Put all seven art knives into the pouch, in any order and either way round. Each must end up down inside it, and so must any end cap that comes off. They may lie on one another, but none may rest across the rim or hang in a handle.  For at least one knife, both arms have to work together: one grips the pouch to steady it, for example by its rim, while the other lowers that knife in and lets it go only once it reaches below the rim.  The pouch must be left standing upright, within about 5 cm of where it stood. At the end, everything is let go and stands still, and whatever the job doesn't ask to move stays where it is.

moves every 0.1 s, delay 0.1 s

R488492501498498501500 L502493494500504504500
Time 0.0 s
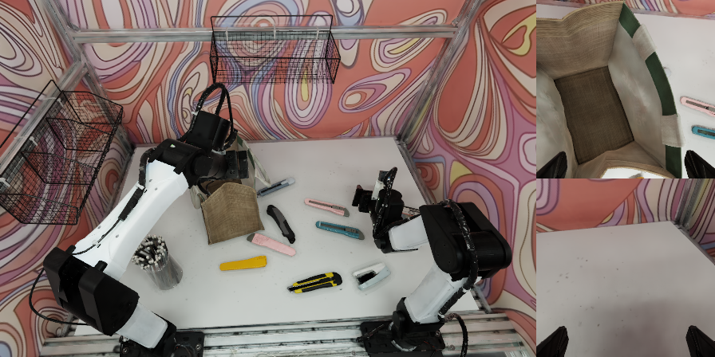C551 R587688388514534593599501485092 L474642371516579560598481498092

R475484501496497502500 L505487487499507507500
R466474502495496503500 L507483481499511510500
R463466504496496504500 L508481479500513512500
R467471502494498504500 L505487478499513514500
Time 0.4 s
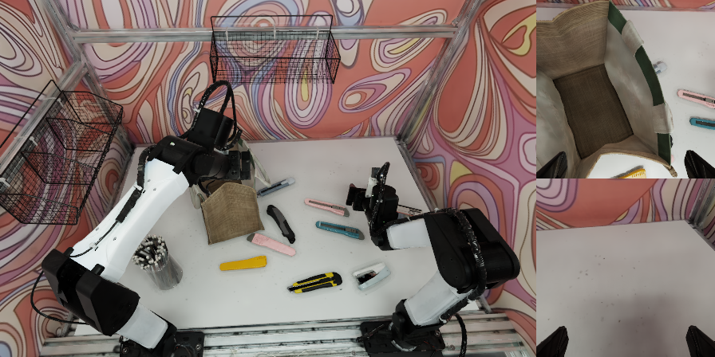C551 R579683388507537593600502492092 L477638367518579558598485491092

R469479499491499504493 L503493478497513516493
R469482497490499504493 L503497478497513516493
R469479497490499503486 L503500478497513516486
R481484497493501502486 L500502484497509512486
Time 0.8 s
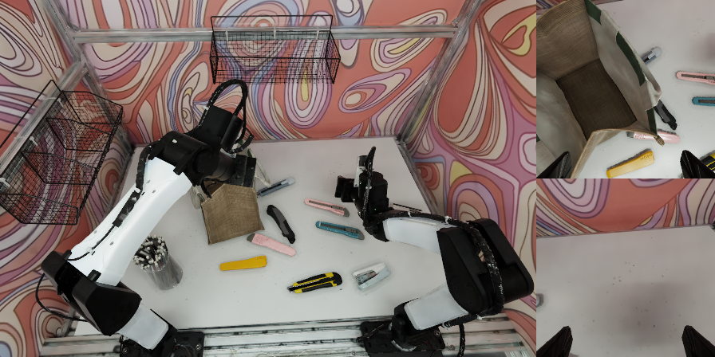C551 R566675389500542591600505498084 L480635361516582554597495478083

R481482497493501502486 L500502485498509512486
R478481496493501503486 L501504485498510512486
R470472497493499504486 L504505481497513513486
R478475498496500503488 L502503486498510510492
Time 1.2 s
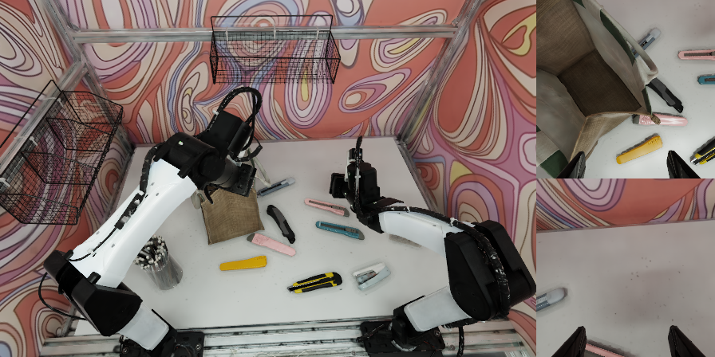C551 R557670388496549587600506501062 L482637356514586550595504468061

R480476497495500503493 L501506487498510510500
R478479495493500502500 L501508486498511511500
R469472496493499503500 L503511482497513512500
R477478498495500502500 L500510486497510510500
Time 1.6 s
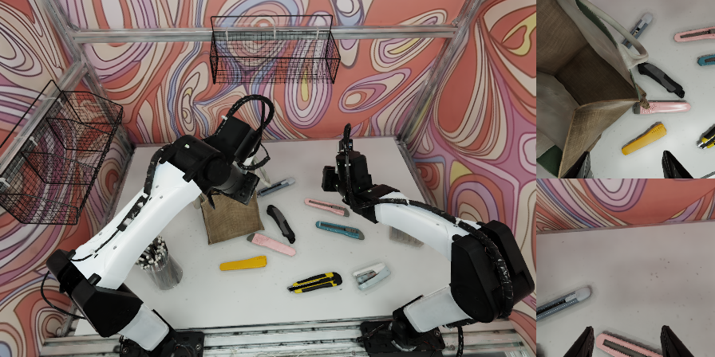C551 R548662388491553584599510505053 L484638351513588546590510457056

R479486497493501502500 L498514486496510511500
R478492496491501501500 L498517485496511511500
R470485497491500501500 L499521482495513513500
R477485497494500501500 L499515486496510510500
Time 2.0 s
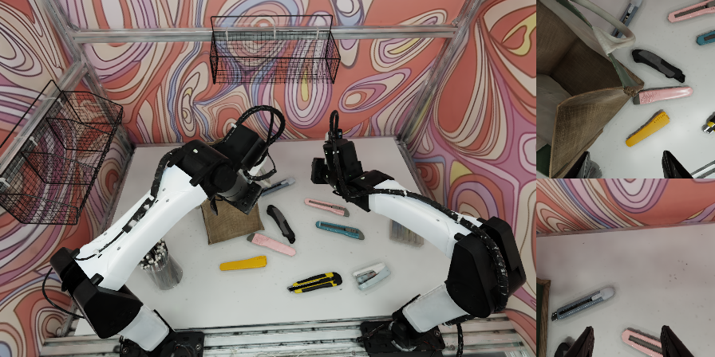C551 R536655387485558580599513508053 L485643347510591540583515446056

R479485496493500501500 L497515487496511510500
R477488495492500501500 L497520486495513511500
R473487497492499501500 L497523484494514512500
R467485494492498501500 L497526482493516513500
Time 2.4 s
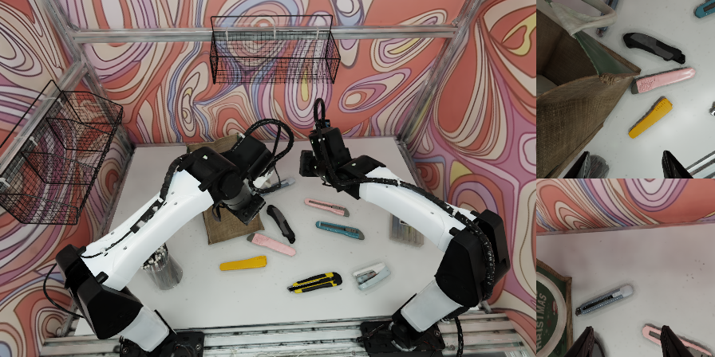C551 R529649387483561577598515510053 L486648343507593536576518438056

R467486493491498501500 L497529482493517513500
R475491494492499501500 L497526485493515511500
R473493493492499501500 L497527486493516511500
R470496492491498500500 L498529487492517510500
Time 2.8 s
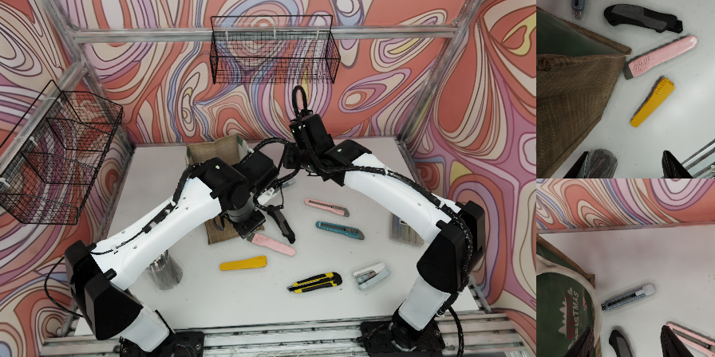C551 R518644386478564573598518513053 L485656339501596529564521426056

R473496494493498500500 L498527488493515509500
R469498492493498500500 L498530487491516510500
R468501490492498500500 L498532487491517510500
R472500493493498500500 L498527489492515509500
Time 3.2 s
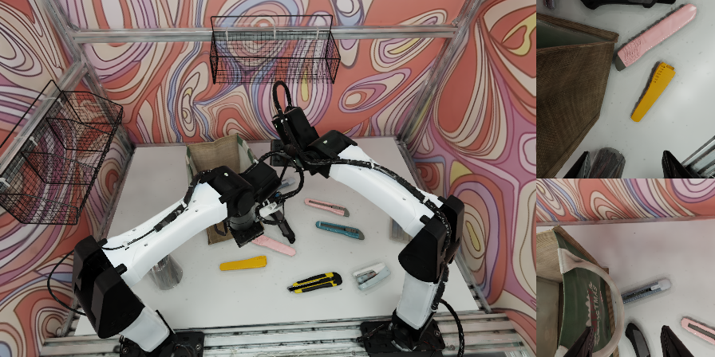C551 R506641385475569568597520516053 L484666335496598521550520416056

R469504491493498499500 L496531488490516509500
R468507491492498498500 L496532489489517509500
R473506493494498499500 L496528490490515508500
R485508492495499498500 L495529490489515509500
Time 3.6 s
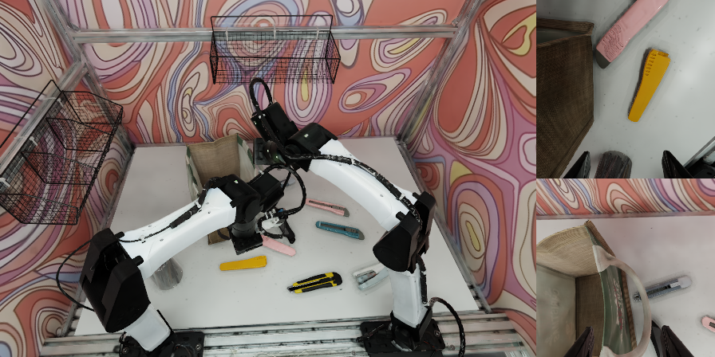C551 R496640384472571565596521518053 L483674333491599514537517409056

R500508493495501498500 L495527491490514508500
R503502497497502499500 L494527491490514508500
L495520492492511506500
L495517493492509505500
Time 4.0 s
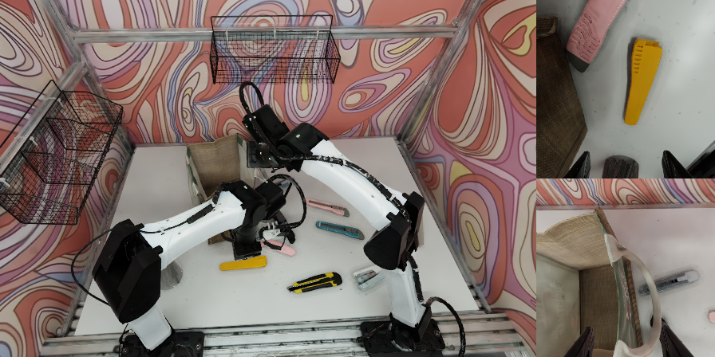C551 R494641381473573562596520519053 L482683332485599507523510403056

R500503500 L495514494493508504500
R500503501 L494515493492507505500
L494515492492507505500
L494513493492506505500
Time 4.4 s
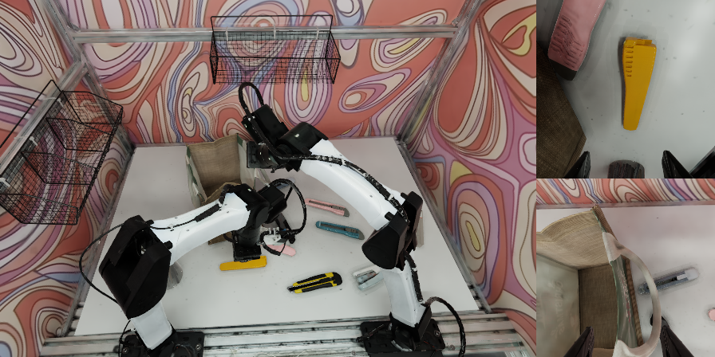C551 R494643382474575561596520518053 L482687331483599504516507402056

L493512493493505505500
L493512493493505505500
L492511493493505505500
L493509493494503504500
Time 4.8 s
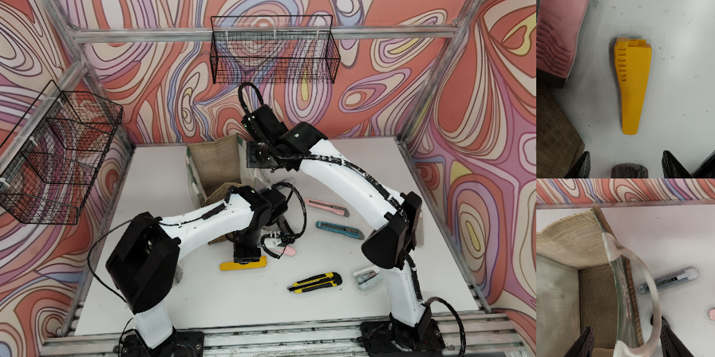C551 R494642382473574561596520517053 L482689331481598502512504401056

L493506494495502503500
L493504494495501503500
L493503494495501503500
L493503494496500503500
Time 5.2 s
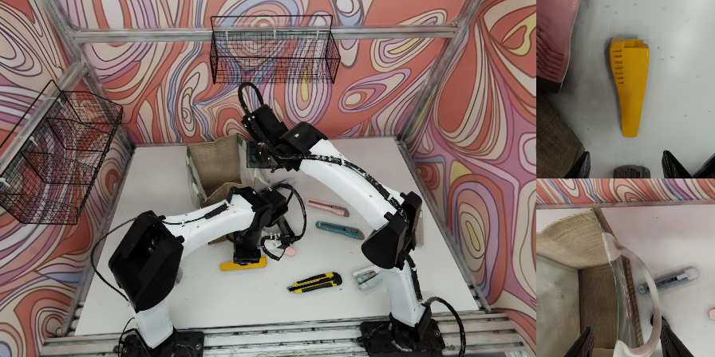C551 R494642382473574561596520517053 L482690331481598501510503401056

L493502494496500503500
L493502494496500503500
L494501495496500502500
L496501496497500502500
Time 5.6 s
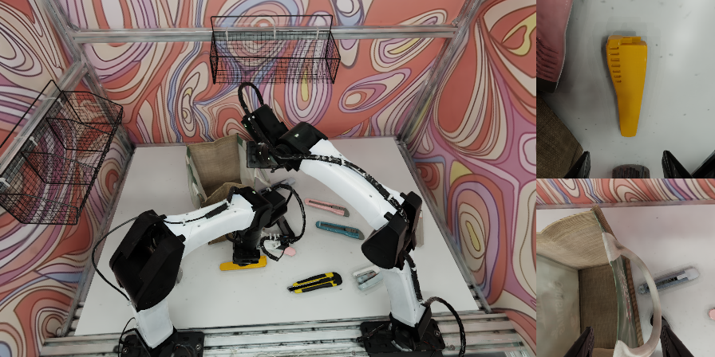C551 R494642382473574561596520517053 L481691330480598499510501400056

L497500497
L499499498
hold
hold
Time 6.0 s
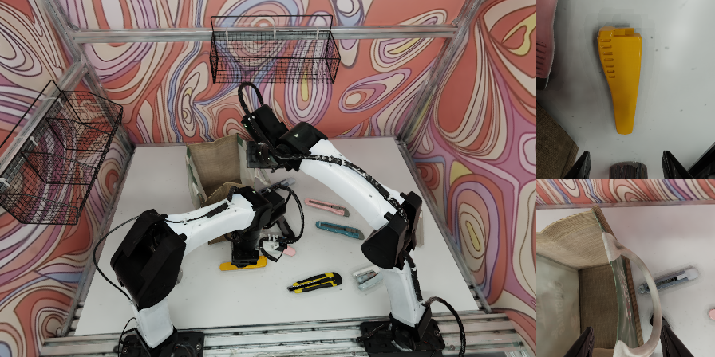C551 R494642382473574561596520517053 L480691329478598497510499400056

hold
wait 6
R498508500 L492511500
R496516501 L482523500501501500500
R496518501 L483523500
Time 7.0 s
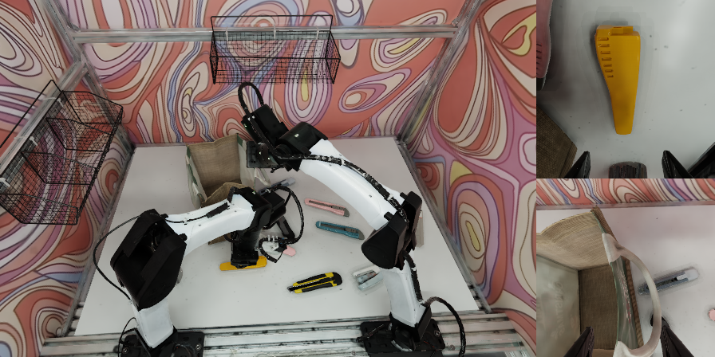C551 R493643382474574562597520517053 L479693328477597495510498401056

R497518504 L489523505503501498500
R496514507502499502500 L498524511506501495500
R496517509502499502500 L499527510505501496500
R495519508 L500527509505500497500
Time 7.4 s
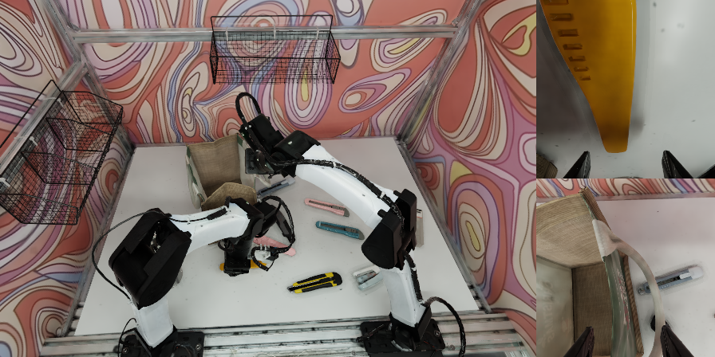C551 R492653383475576560597518517053 L473703326477597494510496401056

R496510506502499502500 L503518510504501497500
R498504505 L502512508503500498500
R500501503 L501506507
R501502502 L500504505
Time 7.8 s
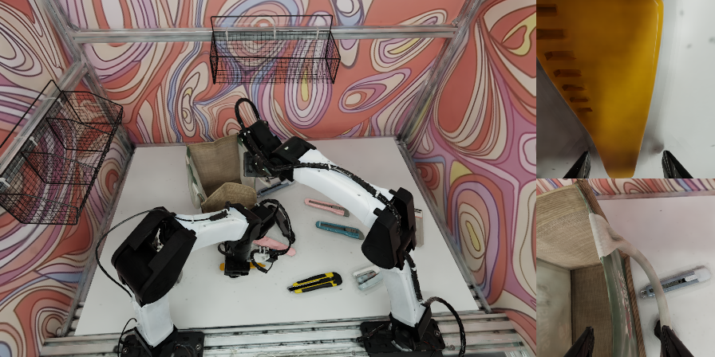C551 R491654384474574562597520517053 L474707328479598496509498400056

R502503501 L498504503501500500493
R502504500 L498504503501500501493
R502503500 L498503502501500501486
L498502501501500501486
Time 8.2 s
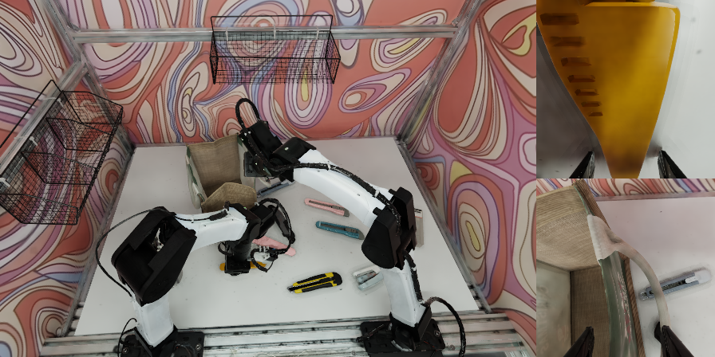C551 R491655385474574562597519517053 L474707329479598497510499400047

R500497499 L498501500500500501486
R499497498 L498501499500500500486
R499498498 L499501498499500500486
R500497498 L499501499499500500486
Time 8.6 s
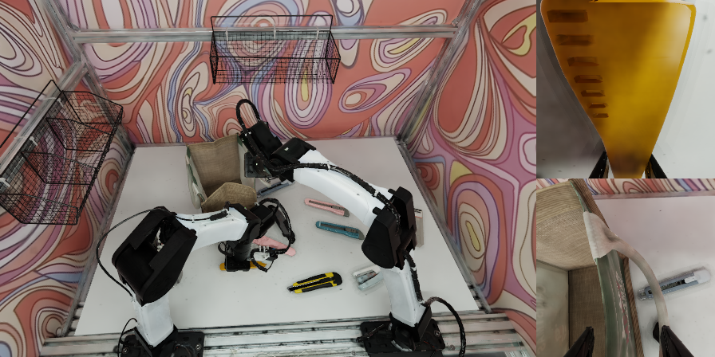C551 R491656385474574561597519518053 L474707329479598498509500400027

R500497499 L499501499499500500486
R500496499 L499501499499500500493
R500495499 L499501499499500500493
R501495499501500501493 L500490499499500500493
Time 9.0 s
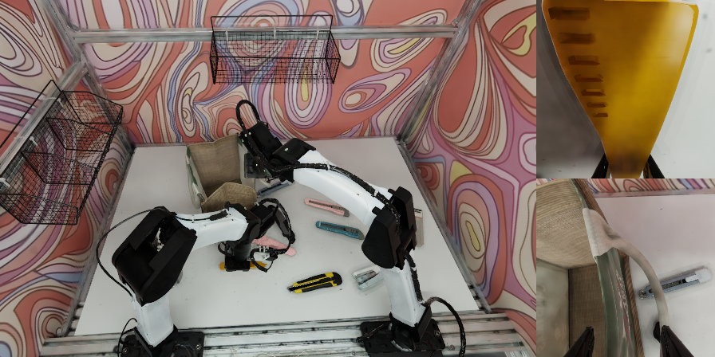C551 R491656385474575561596519518053 L474707329479598498509500400025

R501495500501500501493 L501478499
R500497500500500501486 L499464495502498499490
R499499500500500500486 L501451493506496497490
R499501501500500500486 L502446492509495495490
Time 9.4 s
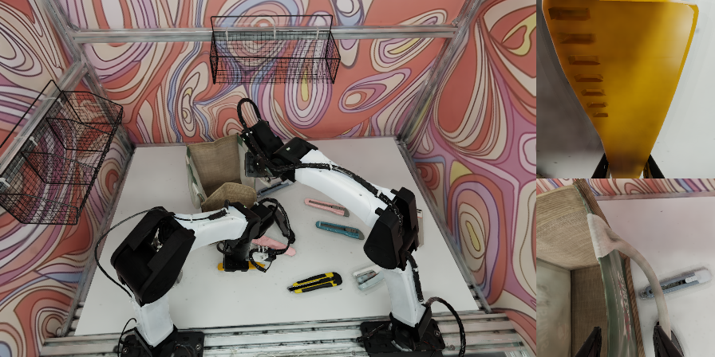C551 R491655384473574561596520518035 L472703327477597496510498401025

R500501501500500500486 L500443492510491493490
R500501501500500500486 L497445490511487492490
R500501501500500500486 L496453491509487492490
R500501501500500500489 L495452493509483491490
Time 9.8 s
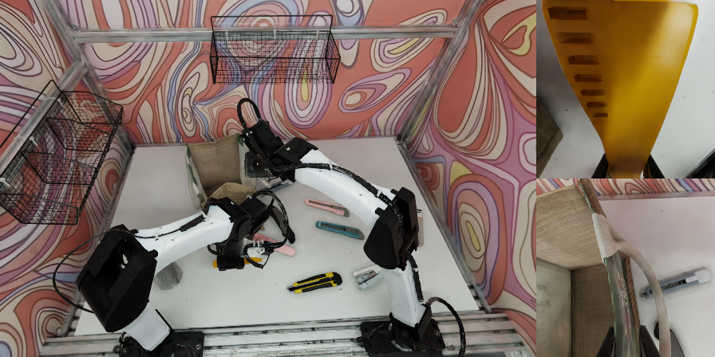C551 R491655384473574561596520518017 L471690325483599503517506402025

R500501501500500500492 L495452495508480490490
L495449498507477488490
L495447501507475486490
L495448503505474485490
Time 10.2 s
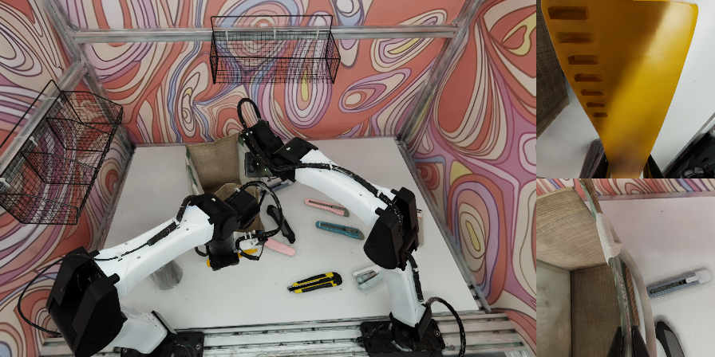C551 R491655384473574561596520518008 L469677324491599508538511408025

L496451502504475485490
L497452503503475485490
L497453503503475485490
L497452504503475485490
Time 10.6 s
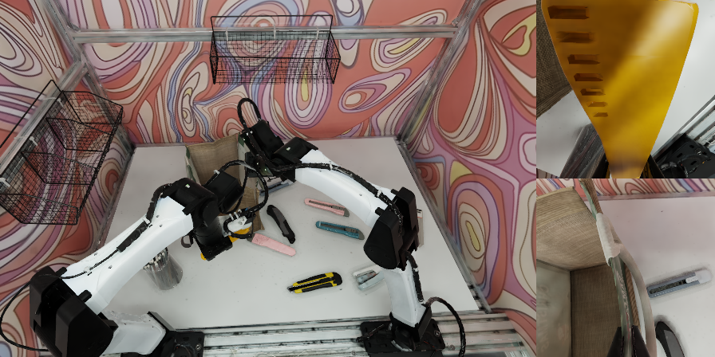C551 R491655384473574561596520518008 L466666326499600509557508418025

L498453505504475485490
L499453506504475484490
L500454508503475484490
L500455511503475484490
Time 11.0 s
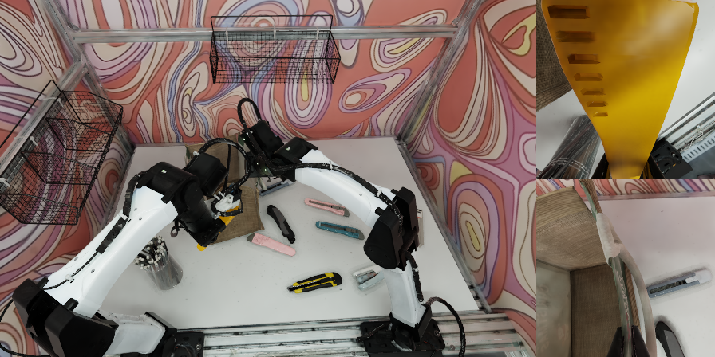C551 R491655384473574561596520518008 L464654329510599512578500438025

L502457513503475485490
L504462517501475485490
L505465520501475485490
L505467524501474485490
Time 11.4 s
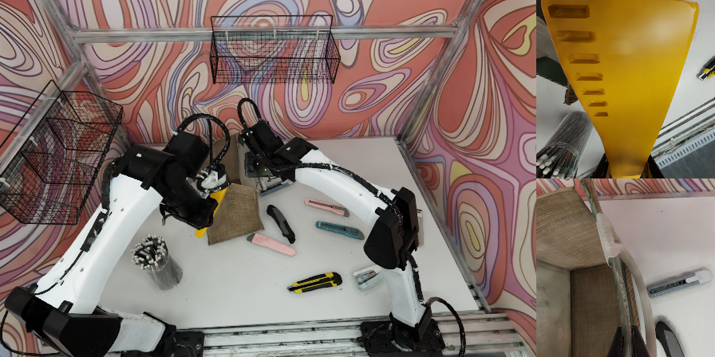C551 R491655384473574561596520518008 L463644334518597517591490459025

L506468526501475485490
L506470529501475485490
L506471532501475485490
L505474534501474486490
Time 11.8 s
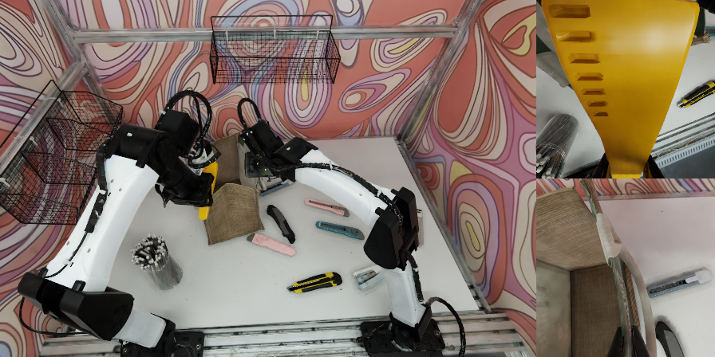C551 R491655385473574561596520518008 L463638343523595520596481480025

L505475536501474486490
L504478538501474486490
L502480541501474486490
L501483540501476487490
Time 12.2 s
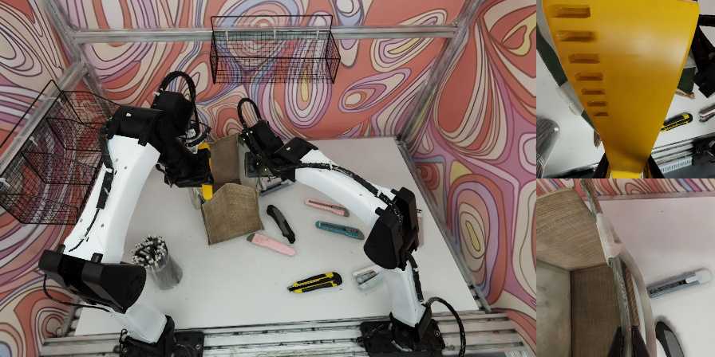C551 R491655385473574561596520519008 L463634356528593525595469508025

L501485537501478488490
L502487531501481489490
L503488526502485491490
L503489522503487492490
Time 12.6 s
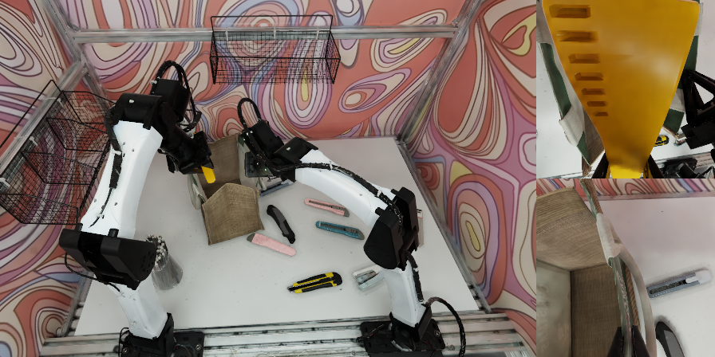C551 R491655385473574561596520519008 L462635367530591527589463527025

L503489519503490493490
L502488517504491494490
L502487516505492495490
L502488514505493496490
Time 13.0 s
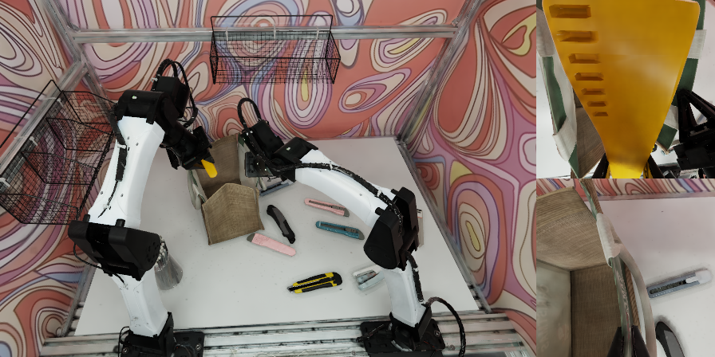C551 R491655385473574562596520519008 L461636370531591528585461535025

L503487515506494496490
L503487516506494496490
L502487515506495496490
L502486512506496496490
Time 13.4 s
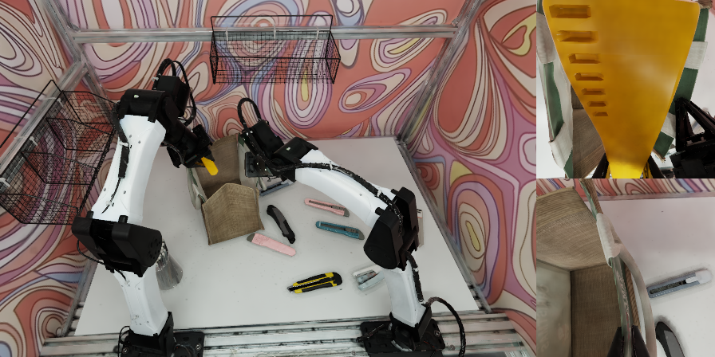C551 R491655385473574562596520519008 L461637373531591528583460540025

L503486509506497497490
L503485508507498497490
L504485507507498497490
L504485507507499498490
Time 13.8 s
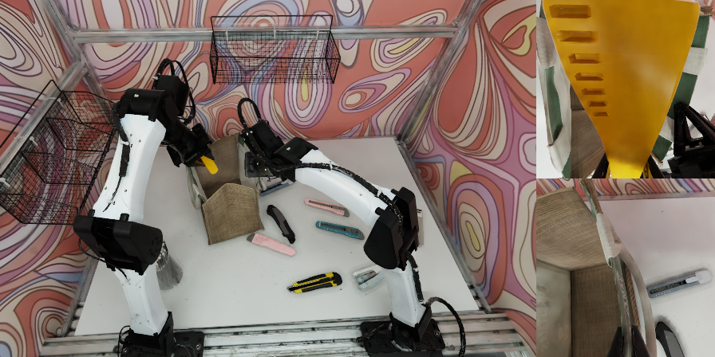C551 R491655385473574562596520519008 L461637374531591529581459541025

L503486506506499498490
L502489503505500498490
L502495501
L501498499
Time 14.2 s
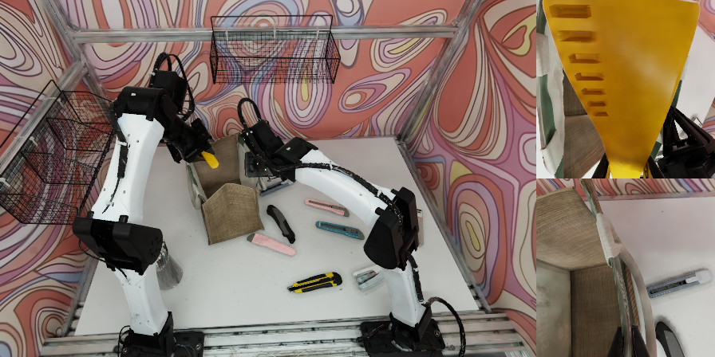C551 R491655385473574562596520519008 L461634376532588534580456540025

L500499497
L500499497
L500499497
L500498497
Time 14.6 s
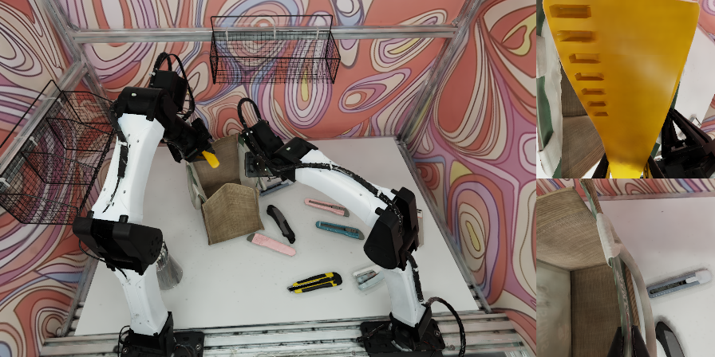C551 R491655385473574562596520519008 L461634376533588534580455540025

L500498497
L500499498
L500499498
hold
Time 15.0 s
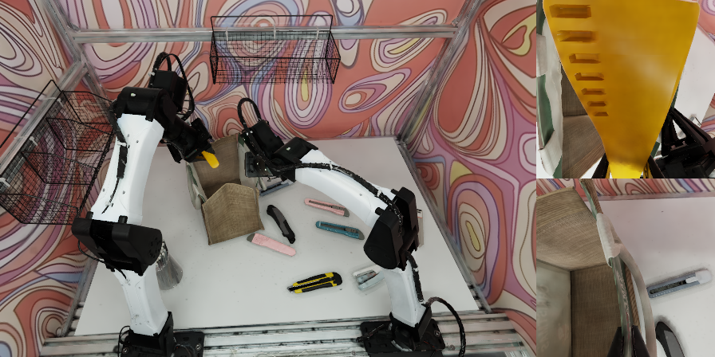C551 R491655385473574562596520519008 L461633376533588534580455540025

hold
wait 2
L503508504497499499490
L506517507495498498490
L508525509493497497490
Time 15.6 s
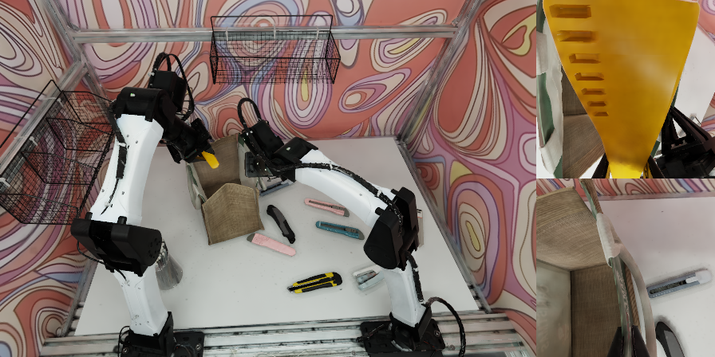C551 R491655385473574562596520519008 L461633375533588534580455540025

L510532512492497497490
L512534513492497497490
L514534514492497496490
L515537513491497496490
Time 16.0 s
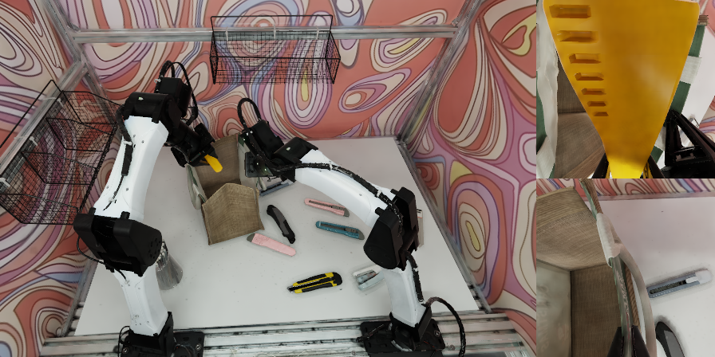C551 R491655385473574562596520519008 L463640376534589530577455545025

L515539511490497496490
L514539508490498497490
L514539506490498497490
L514539504490499497490
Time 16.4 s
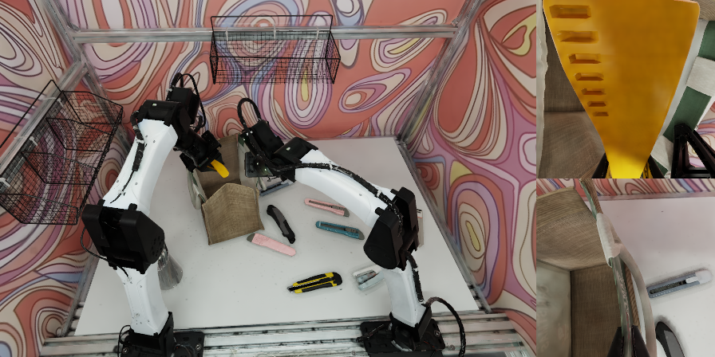C551 R491655385473574561596520519008 L467649378537590523574456552025

L514539502490499497490
L514539501490499498490
L514540501490499498490
L513541501490499498490
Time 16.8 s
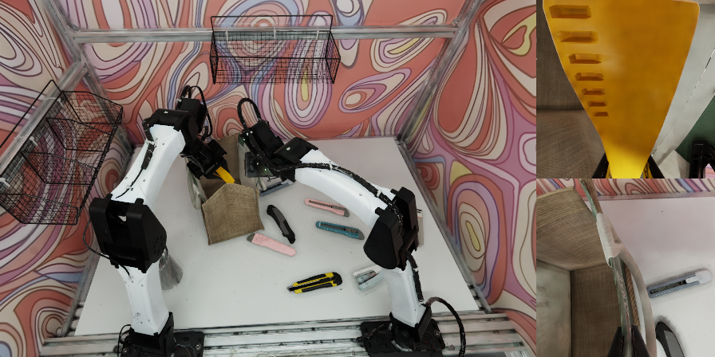C551 R491655385473574561596520519008 L469657377539590517572458555025

L511543501490499498490
L509546501489499498490
L509549501489499499490
L508552500489500500490
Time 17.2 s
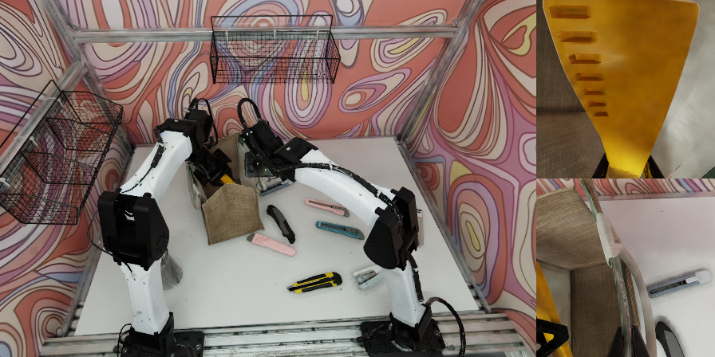C551 R491655385473574561596520519008 L471667377541590511570461559025

L507554499489501500490
L506554498491501502490
L505555498492502503490
L504554497494502505490
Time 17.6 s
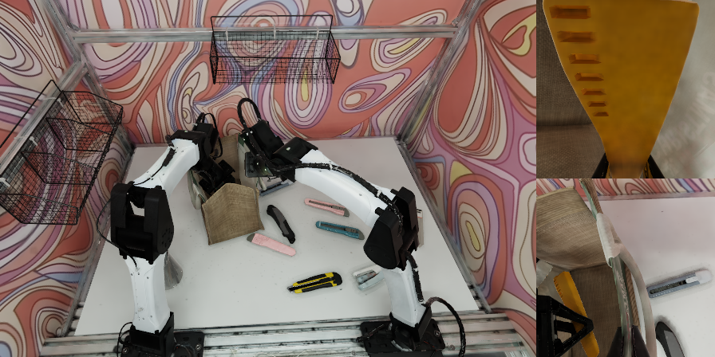C551 R491655385473574561596520519008 L473680377541591504571465562025

L503553498496503507490
L501551499496503508490
L500548500497503509490
L498544501497503509490
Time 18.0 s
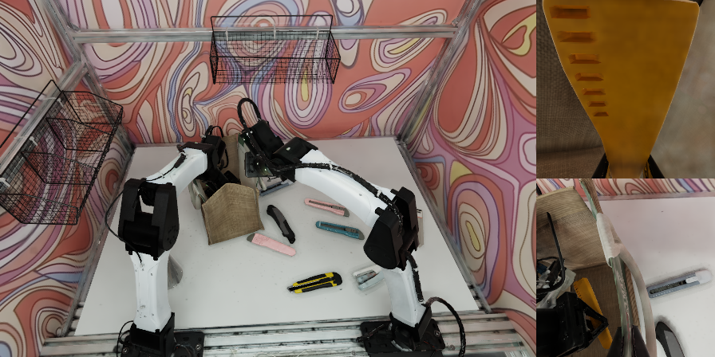C551 R491655385473574561596520519008 L474692377538593501573469561025

L497542499496503509490
L497533498496502507490
L496525496496502505490
L497518495496502504490
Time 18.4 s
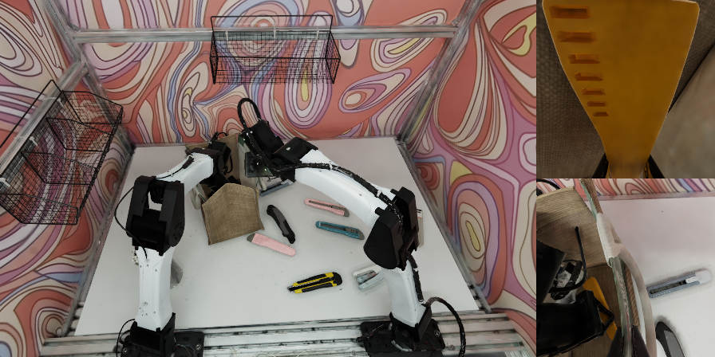C551 R491655385473574561596520519008 L474700378533594501575473560025

L497516494496502504490
L497516493496502503515
L497516493496502503515
L498515493496501503511
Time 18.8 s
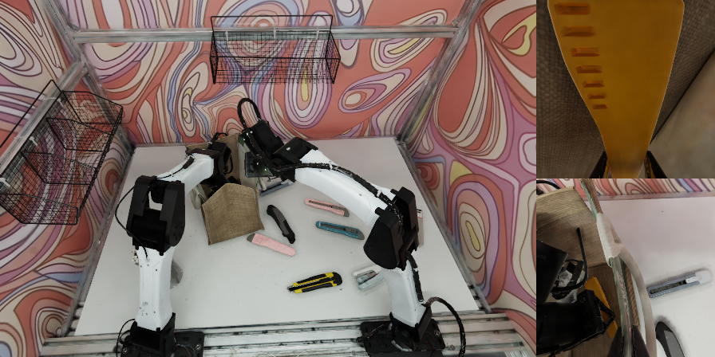C551 R491655385473574561596520519008 L474701378533595501576473560033

L498512494496501502500
L499507496497501502500
L499502497
L498489499
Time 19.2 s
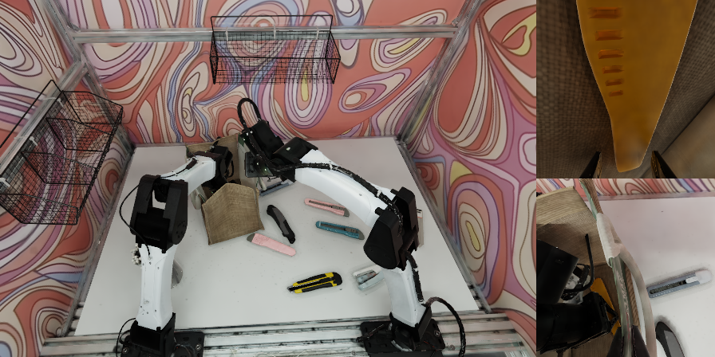C551 R491655385473574561596520519008 L474704377531595497577477560039

L497478500
L497468501501499499500
L496461502502499498500
L496456501503498497500
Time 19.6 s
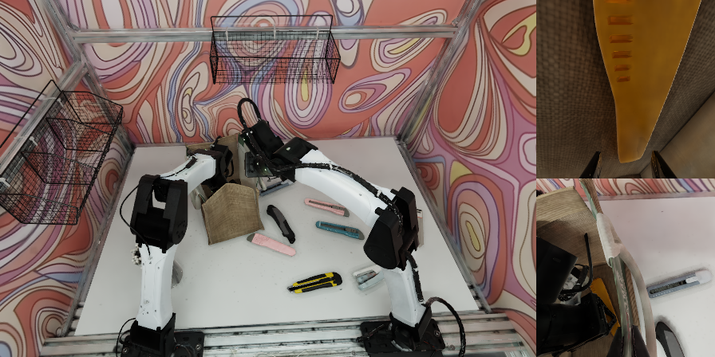C551 R491655385473574561596520519008 L473702375530595494577480560039

L497450502505498496500
L496446504506498495500
L496445505506498495500
L496447505505498495500
